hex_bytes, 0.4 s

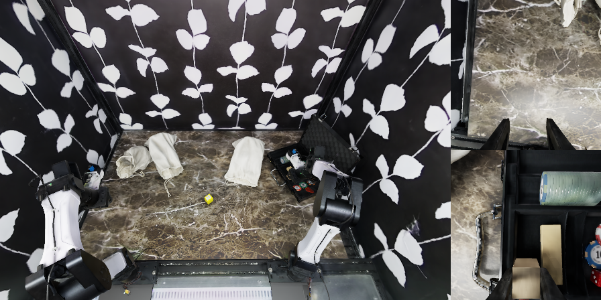R 330 828 523, -21 87 44, 92 2 40, 25. L -449 704 327, -5 95 32, 99 0 16, 40. Camera 877, 1 77 63, 100 -1 0

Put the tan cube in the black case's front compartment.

7DB806850800800800C888008008008008008008DD
